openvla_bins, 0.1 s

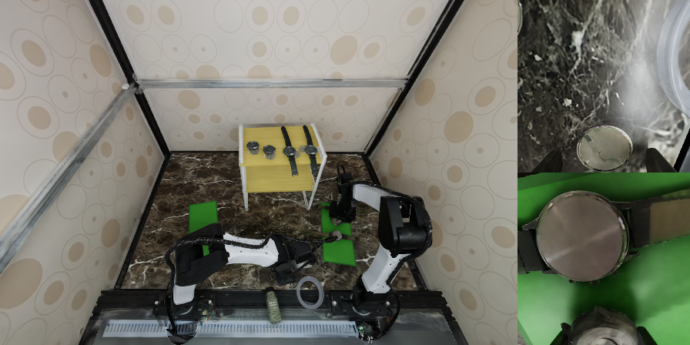R 345 208 936, 0 62 78, 95 25 -20, 44. L 101 378 802, 18 61 77, 19 75 -63, 59. Camera 876, 1 -64 -77

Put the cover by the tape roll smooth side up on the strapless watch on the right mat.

128 128 128 128 128 128 109 128 129 129 128 128 128 146
